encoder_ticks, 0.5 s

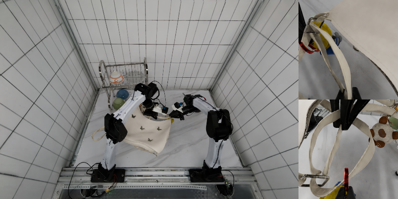R joints 9 117 90 -73 -71 -101, 335 -90 157, -21 92 -34, 98 22 0, 3. L joints -35 123 130 -92 26 80, 306 7 194, -19 -41 -89, -90 43 -1, 8. Camera -124 56 882, 65 -1 -76, 0 -100 1
2148,3378,3070,1219,1245,903,3,1654,3447,3522,1005,2349,2959,8

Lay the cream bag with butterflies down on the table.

2156,3393,3092,1163,1251,916,0,1658,3462,3527,1002,2325,2954,0
